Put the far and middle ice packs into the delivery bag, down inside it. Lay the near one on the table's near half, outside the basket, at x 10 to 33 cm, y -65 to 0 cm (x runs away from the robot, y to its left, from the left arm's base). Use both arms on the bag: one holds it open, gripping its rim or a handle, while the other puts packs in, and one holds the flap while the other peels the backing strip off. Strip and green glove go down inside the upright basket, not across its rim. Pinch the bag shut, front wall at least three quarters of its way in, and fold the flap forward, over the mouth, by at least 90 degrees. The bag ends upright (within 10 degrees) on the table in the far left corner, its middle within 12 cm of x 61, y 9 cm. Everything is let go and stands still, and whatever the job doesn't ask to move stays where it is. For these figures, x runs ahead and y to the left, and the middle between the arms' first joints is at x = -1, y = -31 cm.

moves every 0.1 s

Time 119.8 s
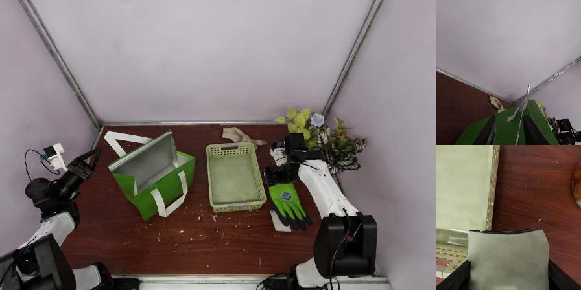C551 R553692360488594531598506519074 L402652365549487586549422461030

R483505520494506497490 L506487496503505516500
R476505527494505496490 L507484495504505517500
R483507520495504497490 L506484494504504514500
R484508519495505496490 L506485494505504514500
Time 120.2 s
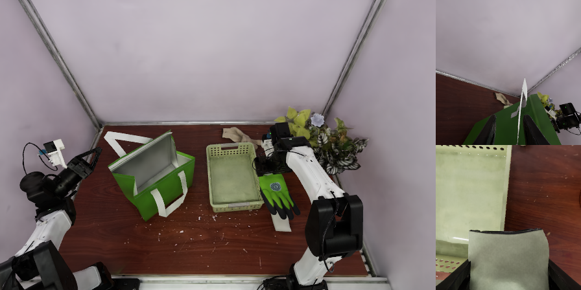C551 R545691369489595529598507517074 L403650365552492585558430458030

R483508520495506496490 L507486493504504515500
R476508528496505495490 L507483493505505517500
R482510519496504496490 L506483494505504514500
R484512517496505495490 L507484493505505513500
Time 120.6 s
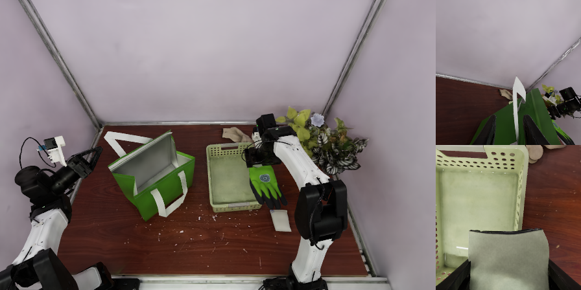C551 R537690377490595528599506514074 L404648364555497583565439455030

R484513519497506495490 L509487492504505513500
R478512527498505495490 L510484491505505515500
R472515527499505495490 L512480490507506516500
R472517526500505494490 L513481489507506516500
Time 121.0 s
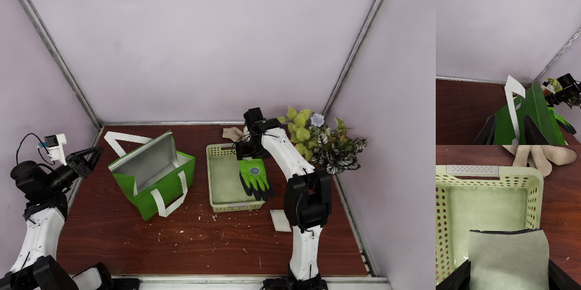C551 R528691386491595529599506511074 L405646363557502582571449451030

R472518525500506494490 L514484489506506516500
R483516518500505494490 L512487491505506512500
R486525516501506493490 L515486490505507513500
R489534514501507492490 L516486489505507514500
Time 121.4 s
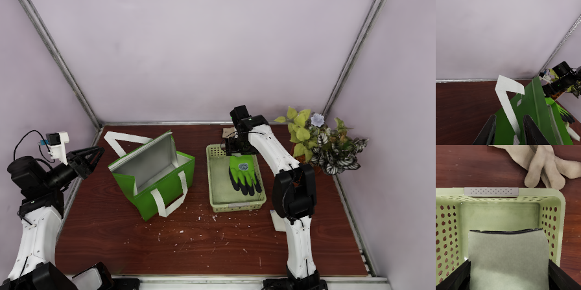C551 R521694392494595531600504508074 L407645362559507580575459448030

R487536517502507493490 L517484488506507515500
R490544515503506494490 L520483486507508517500
R496548511504505495490 L521484484507508519500
R502540508503504496490 L518487487506507515500
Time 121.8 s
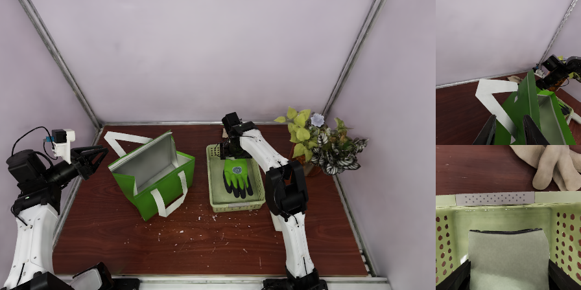C551 R517704395498595532600501504074 L412642359563513577577474442030

R503542506503503496490 L518489485506506517500
R501539507504503497490 L518492485505506517500
R501538505503502496490 L516491486505506516500
R501536504503502496490 L515491486505506516500
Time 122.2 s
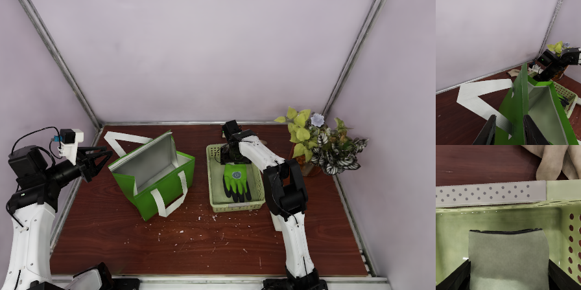C551 R517712395498594534600501502074 L416641356564520574576488437030

R501532504503501496490 L514494486505506515500
R502533502502501496490 L514494487504506515500
R503531501501501496490 L512494488504505513500
R503527501501501496490 L509492490504503509500
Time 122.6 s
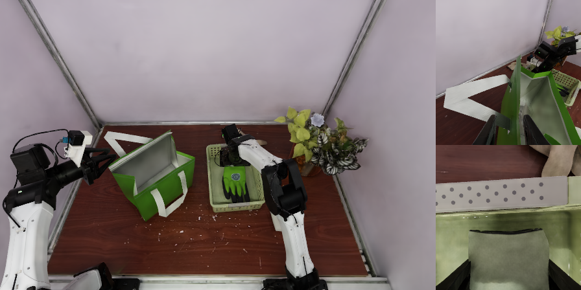C551 R516717396497593536600502502074 L420642354565527571574500433030

R503523500500501495490 L508495490503503509500
R503520499499501495490 L508495490503504509500
R504519498499501495490 L510494490504505511500
R504518498499501495490 L510494490504506511500
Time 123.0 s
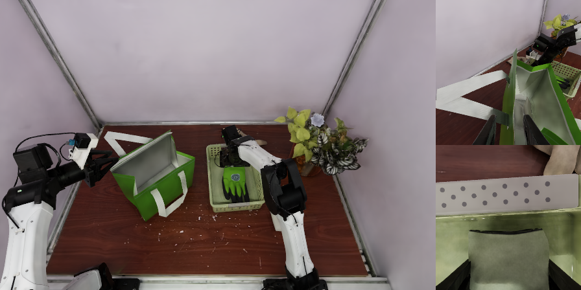C551 R516718397498593537600502502074 L421643353564532570572507431030

R504517498499501495490 L509494490504505510500
R503516497499501496490 L506494492503504507500
R503512496499501497490 L504493494502503504500
R502505498 L504491495502502502500
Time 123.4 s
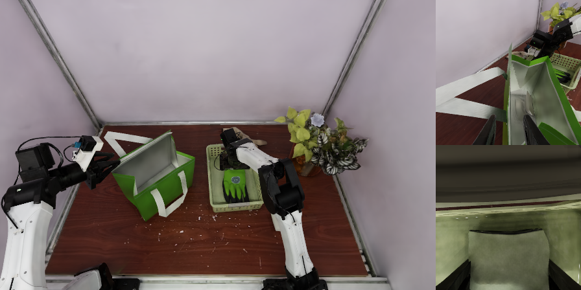C551 R517722396501593536600498501074 L422644351563537568569513429030

L504490496
L504489497
L504489497
L503490497
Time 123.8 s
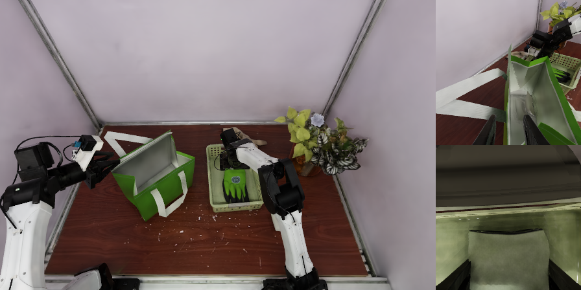C551 R517722396502593536600498501074 L423643351563537568569514429030

L503494497
L503496497
L502497498
L502497498
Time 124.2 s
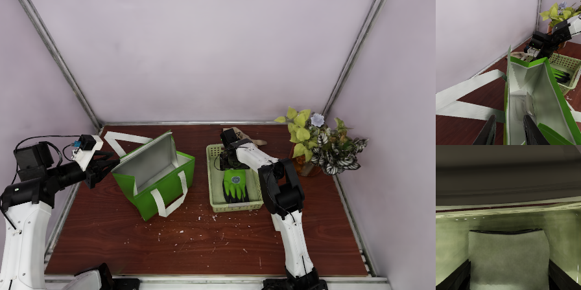C551 R517722396502593536600498501074 L423642351563536568569514429030

L502497498
L501498499
hold
hold
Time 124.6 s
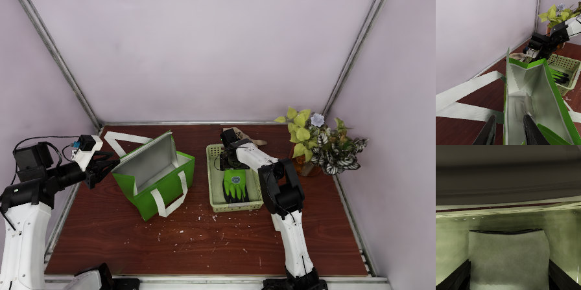C551 R517722396502593536600497501074 L423642350564536568568514428030

hold
hold
R500499500500500500518
R500500500500500500518
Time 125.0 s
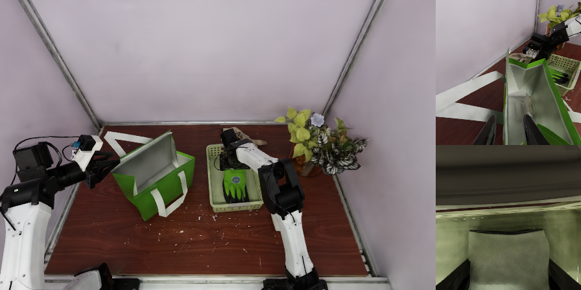C551 R517722396502593536600498501082 L423642350564535568568514428030

R500500500500500500516
hold
hold
hold
R500480500
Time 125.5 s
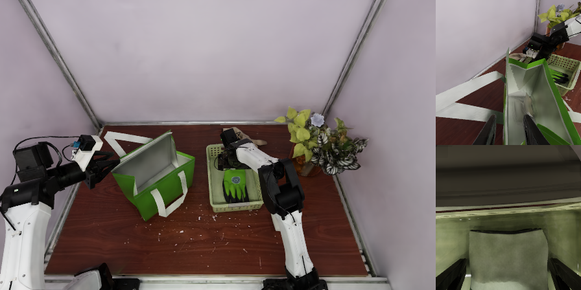C551 R517722396502593536600497501091 L423642350564535568568514428030

R500460500
R499445501501496501500
R497435503504492503500
R495440501506485504500
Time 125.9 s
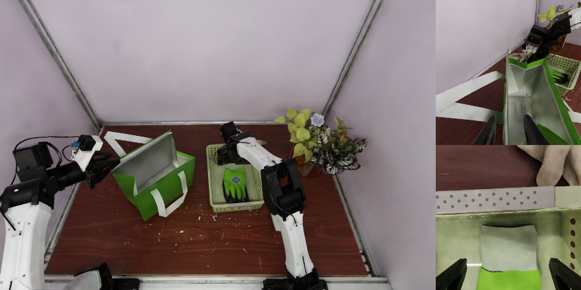C551 R517712396501593536600498504091 L423642350564535568568514428030

R494448500508479505500
R490456500509474506460
R490462501510473506460
R489464502512472506460
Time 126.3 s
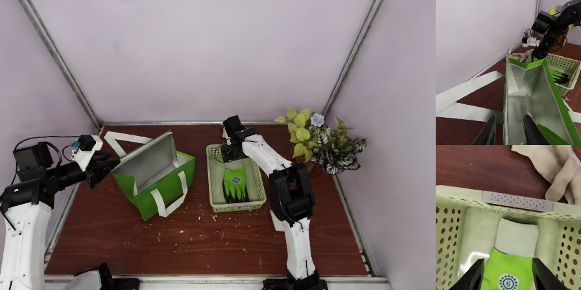C551 R514701395488591540597501525047 L423642350564536568568514428030

R486463503513472507460
R483461503515471508469
R481459504516471508489
R482459502516471508500
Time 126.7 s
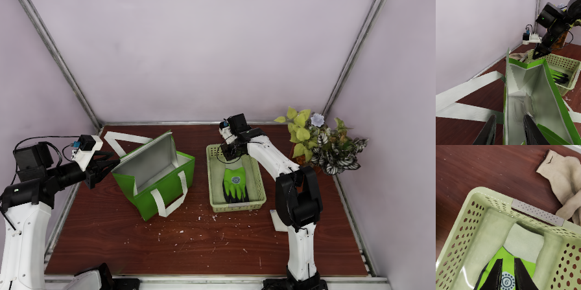C551 R510695394473586543587503549012 L423642350564536568568514428030

R481459502517472508500
R481460499517472509500
R481461498517472509500
R481460497518472509500
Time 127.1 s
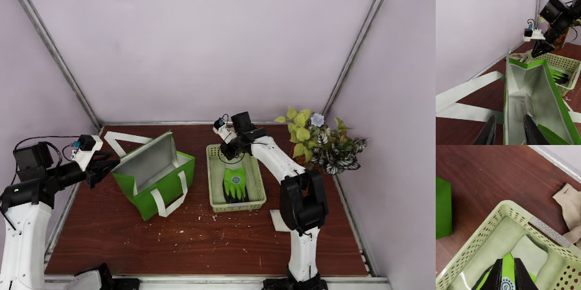C551 R504688393457579543572501569012 L423642350564535568568514428030

R481460497518472509500
R481460495518472510500
R481459493519472510500
R481459491519472510500
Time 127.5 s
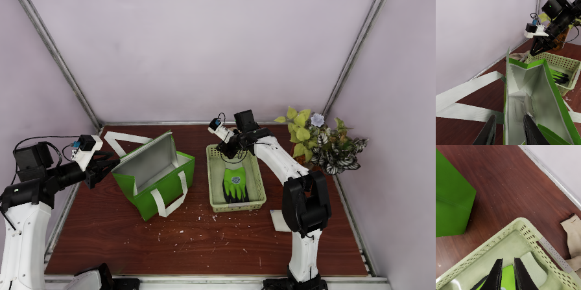C551 R499682391441571540553496585012 L423642350564535568568514428030

R482459490520472510500
R482459489520472511500
R483460488520473511500
R483460487520473511500
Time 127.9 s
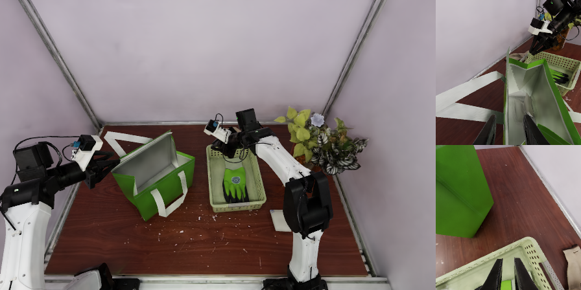C551 R494676388428561532532488594012 L423642350564535568568514428030

R483460485521473512500
R483459484521473512500
R484459484522473513500
R485459483522474513500
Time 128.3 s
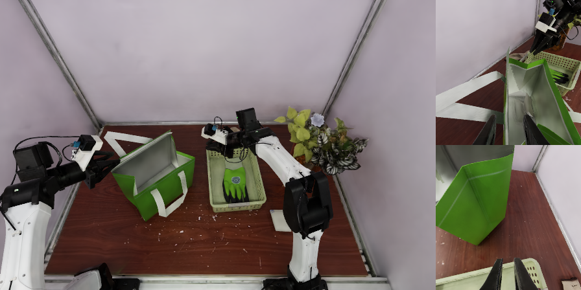C551 R489671384417551522511477597012 L423642350564535568568514428030

R484459484522474513500
R484459483522474514500
R484460482522474514500
R484467481521474514500
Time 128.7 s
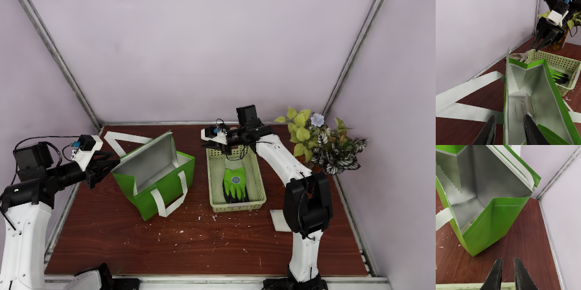C551 R485662379409539511494460591012 L423642350564535568568514428030

R484472481520475514500
R486479483516478512500
R487483485513482510500
R490485488511485509500
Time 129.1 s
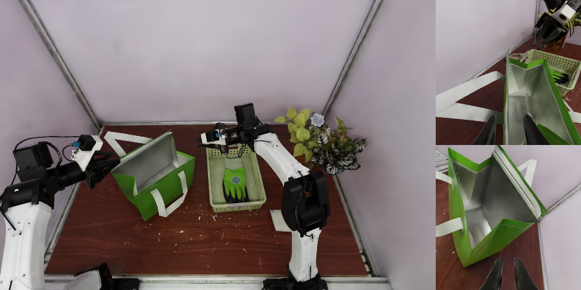C551 R481658376405531499482446583012 L423642350564535568568514428030

R492486489510487508500
R492486490509488508500
R493488491507490507500
R495490494505492506500
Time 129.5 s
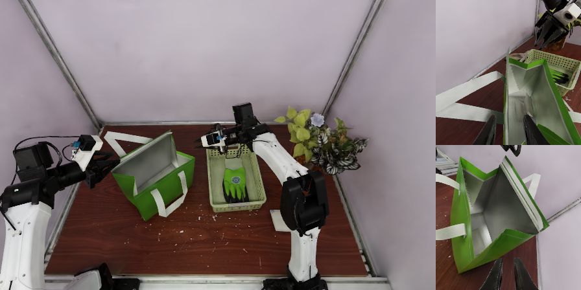C551 R480657373404527494478441577012 L423642350564535568568514428030

R497491496504494504500
R498492498503495504500
R498493498502496503500
R498494498501496503500
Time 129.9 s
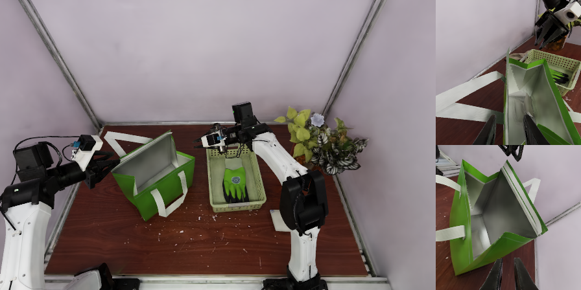C551 R479655373404525492478438575012 L423642350564535568568514428030

R499495498501497502500
R499497498
hold
hold
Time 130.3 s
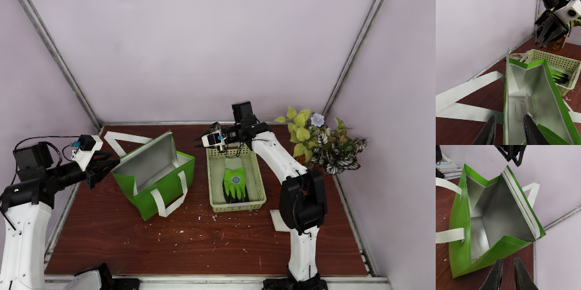C551 R479654372403524490477437574012 L423642350564535568568514428030

hold
hold
hold
L504502506501500501492
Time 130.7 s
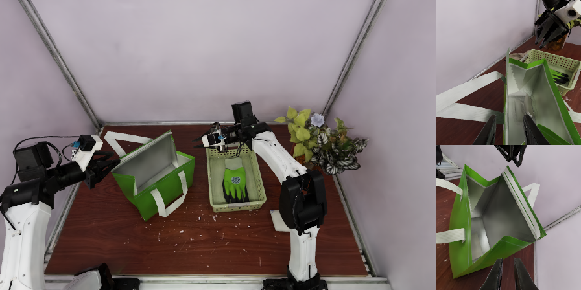C551 R479654372403524490477437574012 L423642350564535568568515428028

L508504511503500502492
L508505512502500502500
L505509512501498502493
L502511512500497502493
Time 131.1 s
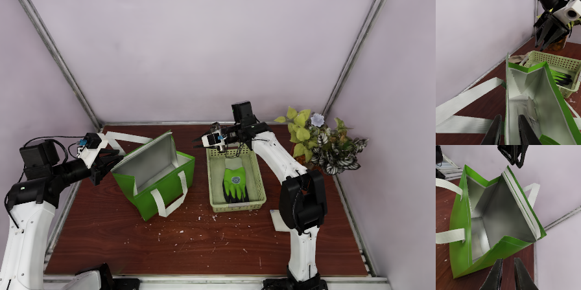C551 R479654372403524490477437574012 L426641353565534568566519427018

L503512511500498502500
L502511511
L501510508
L500512506
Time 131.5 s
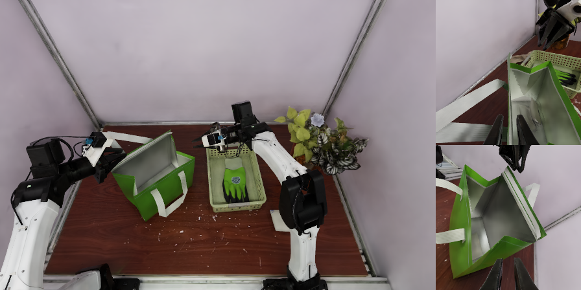C551 R479654372403524490477437574012 L428643356564534569566521428016

L499514505499498501500
L499515505
L499512503
L500509502
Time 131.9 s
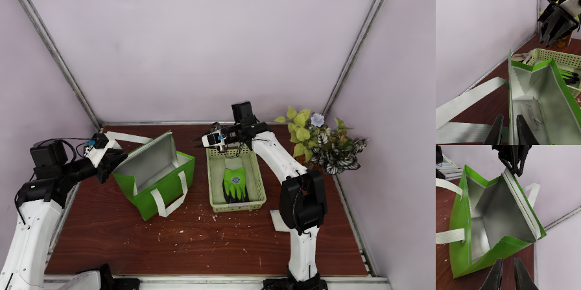C551 R479654372403524490477437574012 L428645357563535569566522428016

L500507501
L500507501
L500507501
L500508501
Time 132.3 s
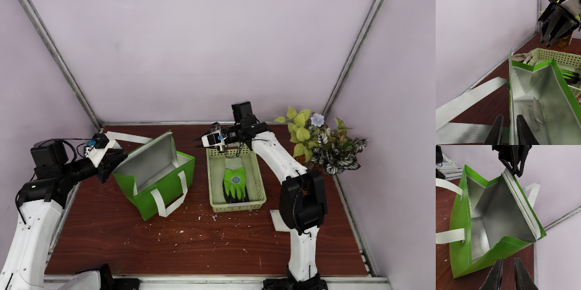C551 R479654372403524490477437574012 L428645357563535569566522429016

L500506500
L499504500
hold
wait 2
L500499499500500500493
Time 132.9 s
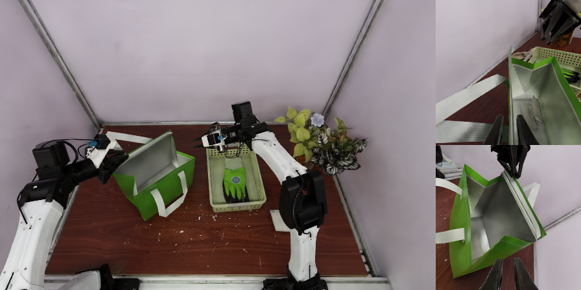C551 R479654372403524490477437574012 L427647357563536569567521429014

L500499498500500500493
L500498498500500500487
L500499498500500500491
L500499498
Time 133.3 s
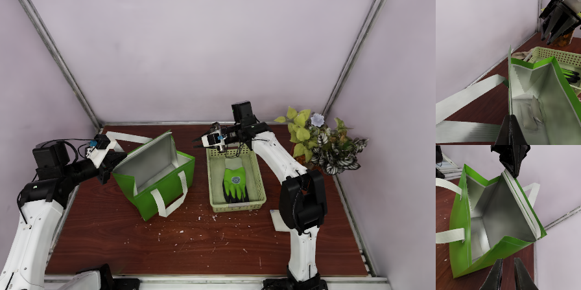C551 R479654372403524490477437574012 L428647357563536569567521429000

L500498498
L500499498
R491502509500503498500 L501499497504500504500
R482503517501506495500 L502499496508500508500
R484504516501506495500 L502499497508500507500
R484505517501507494500 L502499499509500509500
